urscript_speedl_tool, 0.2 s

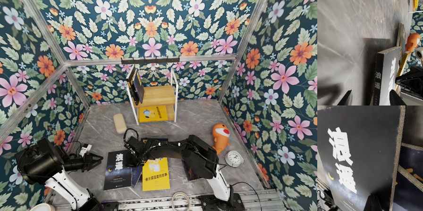R -184 774 287, -57 82 -7, 81 57 11, 0. L -363 781 317, 79 50 36, 49 -86 14, 46. Camera 821, -1 71 70, 100 2 0

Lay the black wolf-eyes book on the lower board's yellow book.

speedl(in_tool([0.003, -0.004, 0.002, 0.00, 0.00, 0.00]), a=5) # right
rq_move(255) # right
speedl(in_tool([0.001, 0.001, -0.003, 0.01, 0.00, 0.00]), a=5) # left
rq_move(127) # left
